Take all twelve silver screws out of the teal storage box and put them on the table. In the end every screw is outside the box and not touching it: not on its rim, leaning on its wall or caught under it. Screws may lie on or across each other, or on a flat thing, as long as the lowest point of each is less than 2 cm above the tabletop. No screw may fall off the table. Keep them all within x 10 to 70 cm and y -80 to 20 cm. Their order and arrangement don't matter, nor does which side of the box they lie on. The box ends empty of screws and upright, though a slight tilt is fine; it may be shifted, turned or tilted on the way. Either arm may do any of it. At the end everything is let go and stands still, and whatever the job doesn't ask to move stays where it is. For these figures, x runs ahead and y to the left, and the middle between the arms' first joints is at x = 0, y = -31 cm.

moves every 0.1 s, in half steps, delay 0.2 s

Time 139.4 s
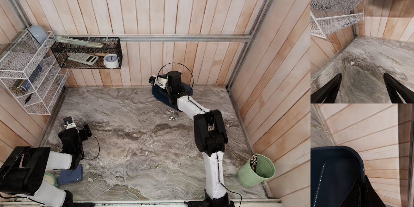C551 R515672437485533593529411536005 L394701374465533588593501537087

R430560443445506533495
R430560438447508534495
R432564437447510534495
R433568433447510534495
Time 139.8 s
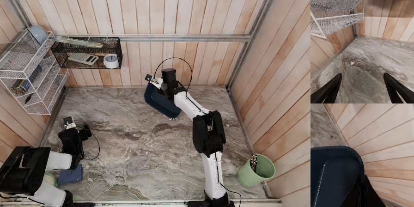C551 R507676430480551584544428554005 L394701374465533588593501537087

R433566433449510534495
R449556451461506525495
R449560451463506524495
R448564450461506525495
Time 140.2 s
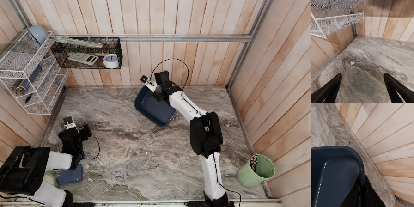C551 R498682421473564572557451565005 L394701374465533588593501537087

R454560458467506522495
R449576451463504524495
R447592444459502526495
R457590452464502519495
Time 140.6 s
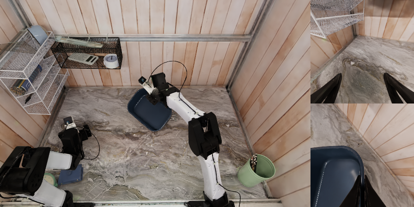C551 R492685415466568565565467568005 L394701374465533588593501537087

R457598455462500521495
R456596462464500525495
R460596467467500522495
R465602474469500519495
